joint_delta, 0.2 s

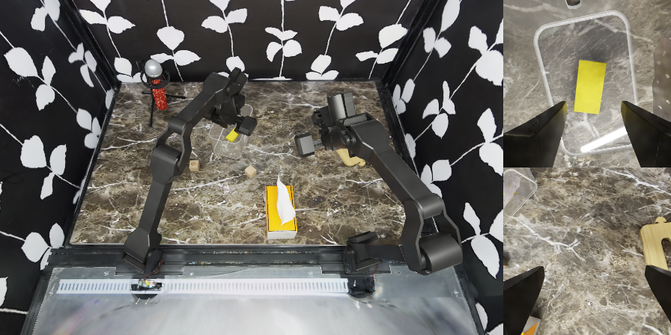R joints 17 74 63 -44 0 0, 322 -203 181, 54 18 -82, 31 -95 0, 86. L joints -27 142 133 -74 0 0, 453 70 61, 12 -6 -99, -46 -89 0, 46. Camera -152 -13 859, 49 1 -87, 0 -100 -1

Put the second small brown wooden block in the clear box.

R500500500500500500499 L500487493504500500498
